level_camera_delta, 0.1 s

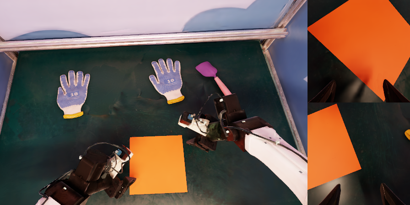R 140 699 174, -53 84 12, 32 6 95, 65. L -95 728 48, 56 79 25, 68 -27 -68, 78. Camera 760, 0 92 39, 100 0 0

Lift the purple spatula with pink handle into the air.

R514486537500513500499 L519461515500501480499
